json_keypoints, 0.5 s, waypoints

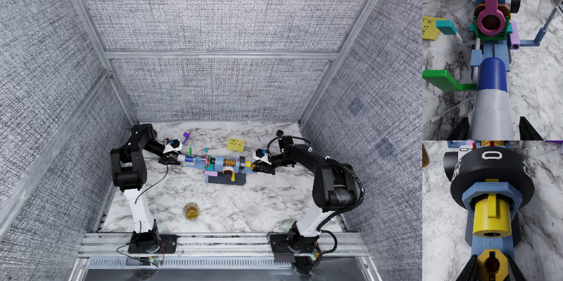R 321 -165 110, 8 80 -60, 100 -9 1, 28. L 355 217 133, -9 -79 -60, -99 11 2, 51. Camera -132 55 878, 63 0 -78, 0 -100 0
{"right": {"points": [311.8, -260.2, 181.8, 297.4, -162.3, 109.7, 345.0, -166.7, 110.2]}, "left": {"points": [366.5, 311.6, 205.7, 319.8, 220.3, 133.9, 390.6, 212.8, 132.7]}}

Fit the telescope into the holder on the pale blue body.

{"right": {"points": [313.5, -255.9, 185.1, 305.0, -159.7, 112.0, 338.7, -162.4, 112.2]}, "left": {"points": [363.5, 308.1, 209.2, 319.6, 216.0, 136.5, 391.3, 209.7, 136.9]}}
